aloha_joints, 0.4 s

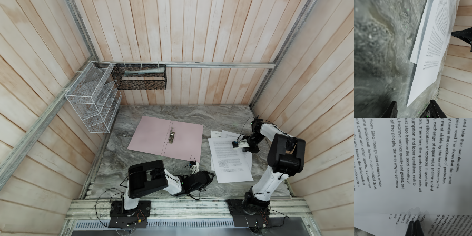R joints -15 106 71 -58 -5 -108, 307 -372 33, -4 10 -99, 100 4 -4, 0. L joints -75 110 40 39 -11 -96, 145 -127 31, 40 -77 -50, 23 -44 87, 38. Camera -126 72 876, 65 -1 -76, -1 -100 1
[-1.311, 1.914, 0.692, 0.687, -0.195, -1.680, 0.41, -0.263, 1.849, 1.237, -1.021, -0.087, -1.878, 0.00]

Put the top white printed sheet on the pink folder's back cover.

[-1.311, 1.962, 0.743, 0.711, -0.205, -1.679, 0.40, -0.263, 1.866, 1.210, -0.964, -0.111, -1.900, 0.00]
